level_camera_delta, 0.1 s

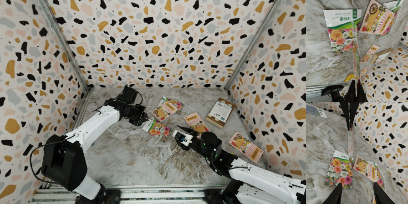R 131 620 322, -65 29 71, 48 -56 67, 49. L -24 615 396, 57 78 25, 38 -52 77, 3. Camera 795, 1 77 64, 100 -1 0

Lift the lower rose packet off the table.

R496492494497512499501 L525486505512514491497
